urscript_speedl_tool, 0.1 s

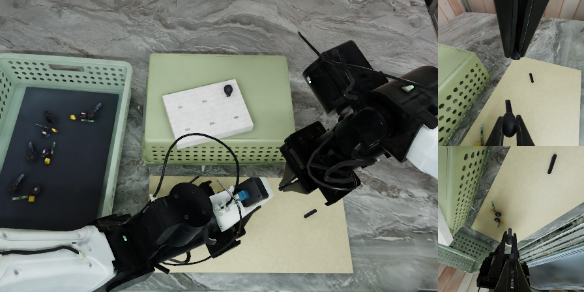R 135 554 210, -36 93 -3, 53 17 -83, 5. L 86 621 198, 78 45 44, 44 10 -89, 14. Camera 712, 5 90 44, 100 -6 0

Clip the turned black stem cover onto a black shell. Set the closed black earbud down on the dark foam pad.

speedl(in_tool([-0.001, -0.007, 0.028, 0.01, 0.03, 0.01]), a=5) # right
rq_move(254) # right
speedl(in_tool([0.000, 0.000, 0.000, 0.00, 0.00, 0.00]), a=5) # left
rq_move(255) # left
